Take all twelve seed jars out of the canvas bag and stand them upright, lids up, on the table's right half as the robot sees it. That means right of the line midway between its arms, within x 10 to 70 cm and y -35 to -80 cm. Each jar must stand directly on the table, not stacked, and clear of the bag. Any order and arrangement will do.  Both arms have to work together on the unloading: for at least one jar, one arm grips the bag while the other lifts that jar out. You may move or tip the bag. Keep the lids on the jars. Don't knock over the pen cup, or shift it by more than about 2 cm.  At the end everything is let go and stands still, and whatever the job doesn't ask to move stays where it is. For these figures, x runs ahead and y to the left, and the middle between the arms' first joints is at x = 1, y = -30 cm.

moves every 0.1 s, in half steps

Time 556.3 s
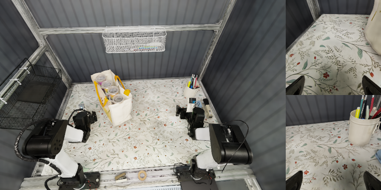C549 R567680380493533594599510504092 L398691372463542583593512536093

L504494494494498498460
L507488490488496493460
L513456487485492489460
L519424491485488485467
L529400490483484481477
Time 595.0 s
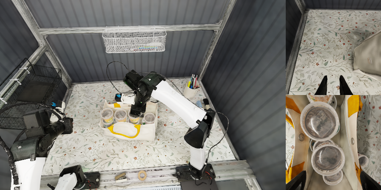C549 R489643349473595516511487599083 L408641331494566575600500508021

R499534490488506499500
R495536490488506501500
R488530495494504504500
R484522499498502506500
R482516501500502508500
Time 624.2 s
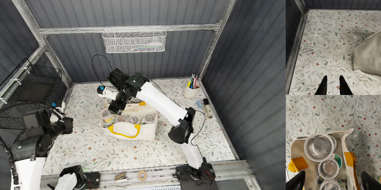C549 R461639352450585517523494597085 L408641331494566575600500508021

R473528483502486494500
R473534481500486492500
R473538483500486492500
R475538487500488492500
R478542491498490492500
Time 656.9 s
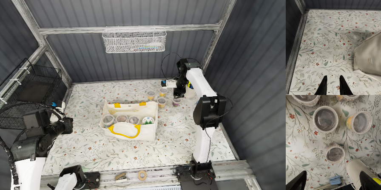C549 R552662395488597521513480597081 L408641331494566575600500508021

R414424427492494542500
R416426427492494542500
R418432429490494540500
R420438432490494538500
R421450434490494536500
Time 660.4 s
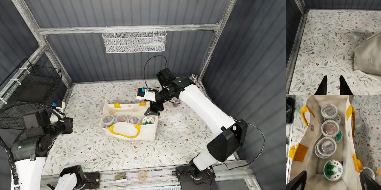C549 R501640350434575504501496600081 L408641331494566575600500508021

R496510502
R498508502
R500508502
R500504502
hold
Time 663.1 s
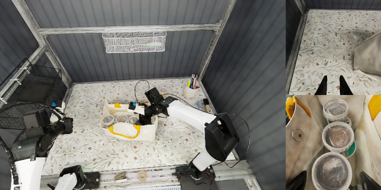C549 R486664345426567498501504600080 L408641331494566575600500508021

R496524498496502496500
R496526498494502496500
R496530498494502494500
R494532498494504494500
R492536498494502494500
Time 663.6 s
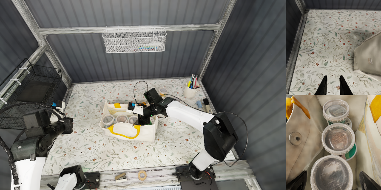C549 R484665345425566498501503600079 L408641331494566575600500508021

R496534498494502494500
R498532496494502494500
R500530494492502494500
R502528494492504494500
R504526494492504494500
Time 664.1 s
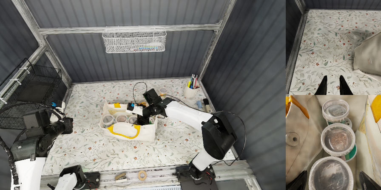C549 R483666346425566499500503600079 L408641331494566575600500508021

R504526494492502494500
R504526494492502492500
R504524494492502492500
R506522494492502494500
R506514492496502494500
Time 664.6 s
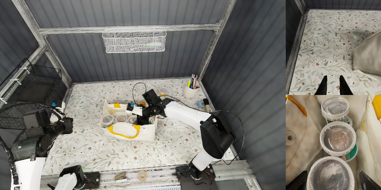C549 R483667346425566498501504600078 L408641331494566575600500508021

R506514492496502494500
R506514494496502494500
R506512494496502496500
R506510494
R506510494
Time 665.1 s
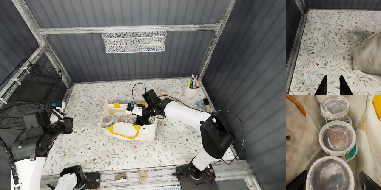C549 R483668346426567499502503600078 L408641331494566575600500508021

R506510494
R506510494
R506510494
R506510494
R504510494494500498500
R504510494494500498500
R504508494
R504508494
R504506494
R504506494
R504506494
R504506494
R502504496
R502504496
R502504496
R504508494
R504508494494498498494
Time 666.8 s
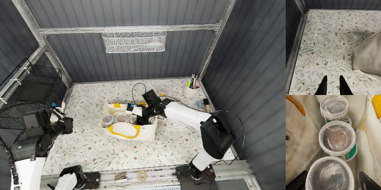C549 R483668346426567500502503600077 L408641331494566575600500508021

R504506494496498498494
R504506494496498498489
R504504498500496498489
R502502500502496500489
R502500500502496500494
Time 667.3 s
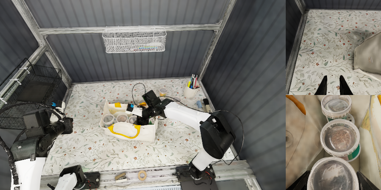C549 R483669345426568498503506600069 L408641331494566575600500508021

R502500500502496500494
R502500500502496500494
R502500500502498500504
hold
hold
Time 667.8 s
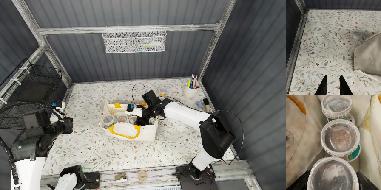C549 R483669345427568497502506600069 L408641331494566575600500508021

hold
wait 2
R506492502
R512482501
R518474501
R524464501
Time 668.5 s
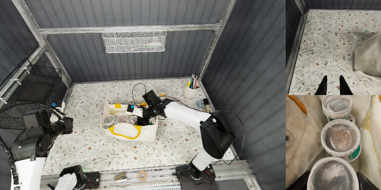C549 R484669344427568495500507600069 L408641331494566575600500508021

R524454505
R524444507
R521434511506506500500
R519424513508506502500
R517410517512506505500
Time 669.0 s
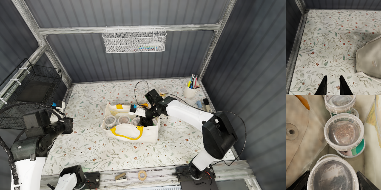C549 R489669341430571489499514599069 L408641331494566575600500508021

R517394521516508509500
R515374525519508513500
R510356531525508517500
R498358536531506522500
R492346538537504528500
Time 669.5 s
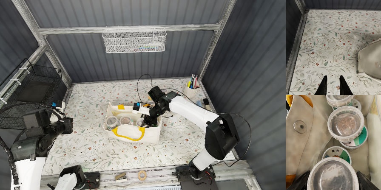C549 R496664339436575484504524597069 L408641331494566575600500508021

R484360539539502528500
R488348541540504532500
R482358541540504532500
R482350541542504534500
R478360541542502534500
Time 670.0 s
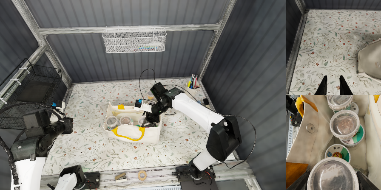C549 R498659339436575485506525597069 L408641331494566575600500508021

R478354541542502534500
R478364541542502534500
R476370539542502534500
R474378537542500534500
R472382537542500532500
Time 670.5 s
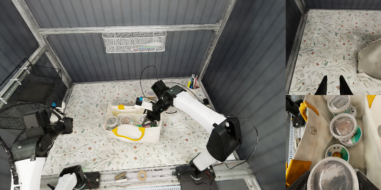C549 R499656340436575485507525597069 L408641331494566575600500508021

R472382537542500532500
R472382539542500534500
R474390535540500532500
R476414531533500526500
R481446527523500517500
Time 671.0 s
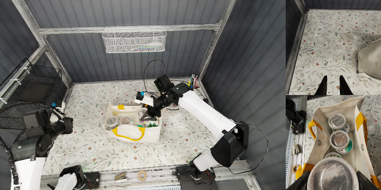C549 R497643342427568495504512599069 L408641331494566575600500508021

R485478523514502509500
R491496518508502504500
R493500512
R498504506
R500506502
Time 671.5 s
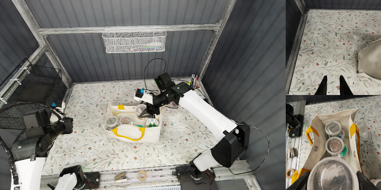C549 R495640345425566499504506600069 L408641331494566575600500508021

R502508500
R502508500
R502508498
R502508500
R502508500
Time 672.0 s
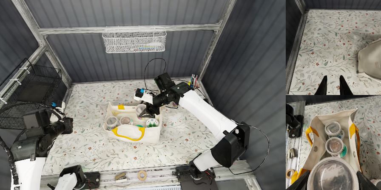C549 R495640345424565499504506600069 L408641331494566575600500508021

R502508498
R502508500
R502508500
R502504500
R500504500
hold
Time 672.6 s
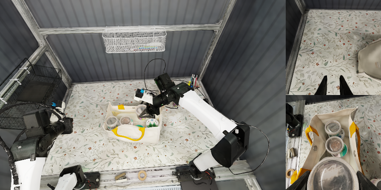C549 R495641345425566499505507600069 L408641331494566575600500508021

hold
R512494497498500498500
R524484493496502496500
R544460492496504494500
R560432495500506494500
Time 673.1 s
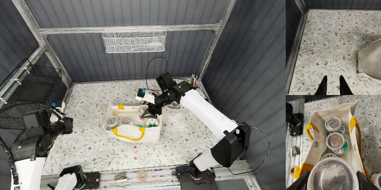C549 R499639345427568499508510599069 L408641331494566575600500508021

R568416506508506494500
R572418508508504494500
R569436516508504492500
R563450525508502492500
R558470537508500492500
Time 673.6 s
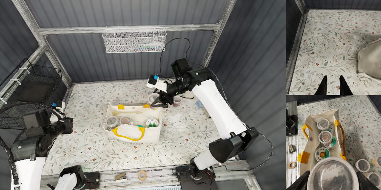C549 R512624352428569510516503599069 L408641331494566575600500508021

R556478545512500495500
R551488551514500497500
R549494555516498497500
R543502556516498499500
R541510558516496499500
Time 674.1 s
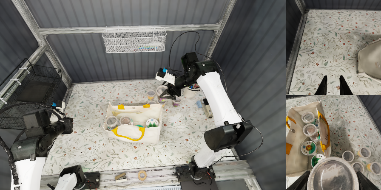C549 R523625365432571517521497598069 L408641331494566575600500508021

R537524554514496501500
R533530554514496503500
R528544546512494505500
R522554539508494506500
R516562533504494508500
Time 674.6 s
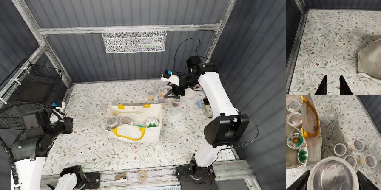C549 R531634373434572520524494597069 L408641331494566575600500508021

R514562529503494510500
R513564523503494510500
R511564519503494510500
R507566514503494510500
R505566512501494510500
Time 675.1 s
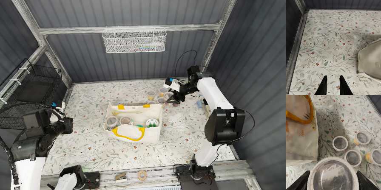C549 R536651376433572518525499597069 L408641331494566575600500508021

R505568510501494510500
R505568510501494510500
R504568506501494512500
R502568506501494512500
R500568506501494510500
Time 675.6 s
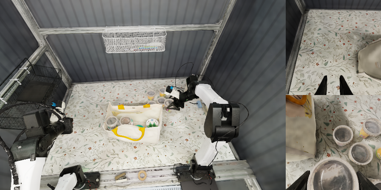C549 R539670376432572514525504597069 L408641331494566575600500508021

R500568506501494510500
R498560506503494510500
R498552508505496510500
R493538510510496509500
R493530512510496509500
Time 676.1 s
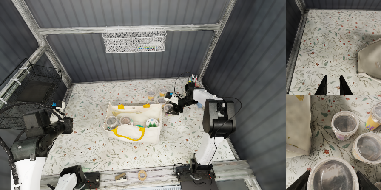C549 R540683377431571513524505597069 L408641331494566575600500508021

R491524510510496509500
R492522508506496508500
R492516502504494508500
R492512500502494508500
R492510494500496508500
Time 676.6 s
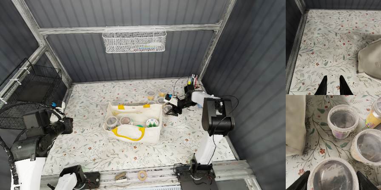C549 R540688378431571515524503597069 L408641331494566575600500508021

R493512490497496510500
R491512485495496510500
R491512485495496510500
R493506488496496508500
R492500492498496508500
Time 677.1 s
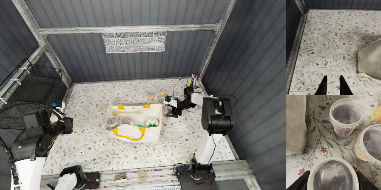C549 R540691377431571514524505597069 L408641331494566575600500508021

R492496494498496508517
R492496494498496508517
R492496494500496508511
R492496496500496508500
R494496496500498506500
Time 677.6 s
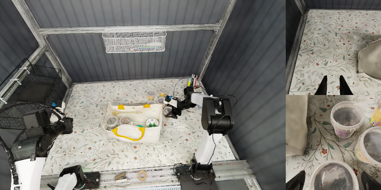C549 R539690377429570513523505597085 L408641331494566575600500508021

R498498496
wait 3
R500502496
R500502496
R500502496
R500502496
hold
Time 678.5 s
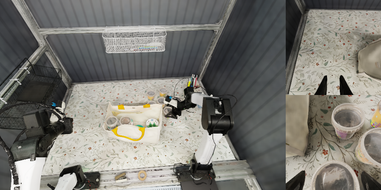C549 R539690377428568513522505597085 L408641331494566575600500508021

hold
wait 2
R510488495498498500500
R519476491
R529450488496498500500
R531424490
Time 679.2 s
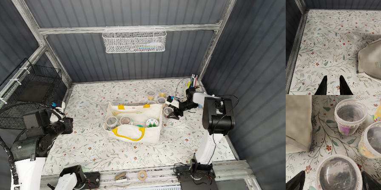C549 R541690374428569510523509597085 L408641331494566575600500508021

R515394483502496498495
R499378474502494496495
R488362465500492496500
R482360459498492494500
R475362453494490492500
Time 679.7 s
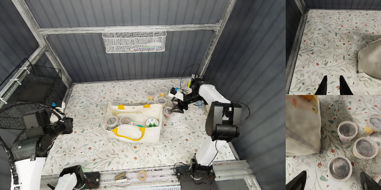C549 R543669373428569510522508597081 L408641331494566575600500508021

R469366446495490490500
R459374446495494488500
R453382445495498486500
R443404451495500484500
R440422459497504482500
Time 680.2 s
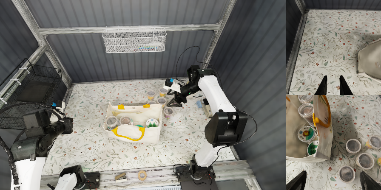C549 R534645366431572506515506599081 L408641331494566575600500508021

R438444465499506482500
R437456471501510482500
R435464476505510482500
R431466482509512482500
R429470486513512483500
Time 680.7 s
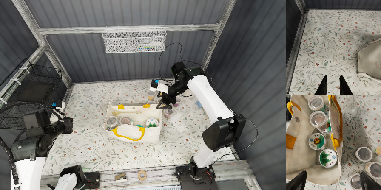C549 R517639357439579501513510599081 L408641331494566575600500508021

R428472492515512483500
R428474496517512485500
R426476500519512485500
R424486502517514485500
R422496506515514485500
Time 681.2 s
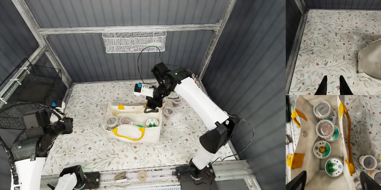C549 R503637351447585503513505599081 L408641331494566575600500508021

R421502508513514487500
R421502508513512487500
R427498510515512489500
R433496508515510491500
R459494512512510495500
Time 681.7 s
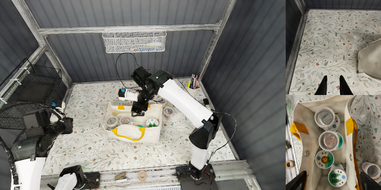C549 R486640347456590505513501599081 L408641331494566575600500508021

R467494512512510497500
R467494510510510497500
R469492510510508499500
R470494508510506499500
R474496509510506499500
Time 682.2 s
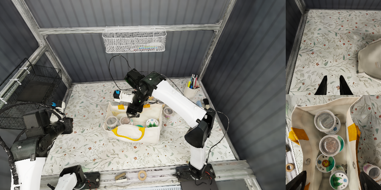C549 R482642347459591506515500599081 L408641331494566575600500508021

R477490511510504499500
R475490509510504501500
R477492509510504501500
R481492509510504501500
R477492509510504501500
